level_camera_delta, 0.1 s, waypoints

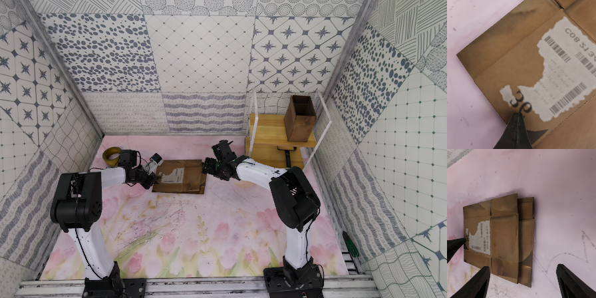R -34 791 549, -43 78 45, 88 48 0, 71. L -292 868 556, 38 80 46, 76 2 -65, 0. Camera 888, 2 76 65, 100 -2 0

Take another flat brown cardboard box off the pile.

R460521520493497507499 L500505497497501501501
